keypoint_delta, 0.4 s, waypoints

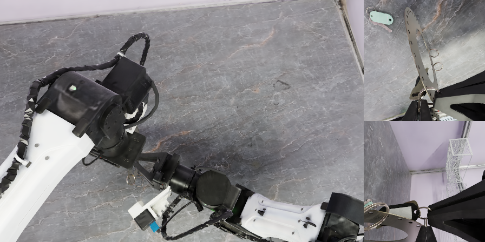R -99 581 117, -91 3 41, 2 -99 12, 2. L -126 565 124, -4 100 -5, 92 1 -40, 2. Camera 741, 0 94 33, 100 0 0

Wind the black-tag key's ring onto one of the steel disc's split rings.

R500496500500490502500499500 L500499499497499503505500499
